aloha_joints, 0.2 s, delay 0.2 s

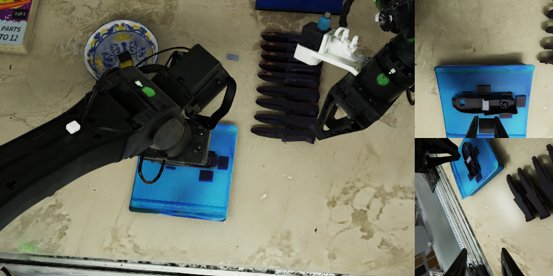R joints 15 104 83 -81 -38 -36, 255 -130 138, -34 56 -76, 59 -50 -63, 39. L joints -44 97 68 -52 -2 -36, 242 74 77, 12 -9 -99, -16 -99 7, 15. Camera 3 2 860, 31 4 -95, 1 -100 -4
[-0.776, 1.685, 1.190, -0.913, -0.033, -0.623, 0.16, 0.263, 1.822, 1.445, -1.420, -0.668, -0.627, 0.42]

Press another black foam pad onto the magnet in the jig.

[-0.784, 1.681, 1.170, -0.887, -0.044, -0.644, 0.00, 0.263, 1.822, 1.445, -1.420, -0.668, -0.627, 0.41]
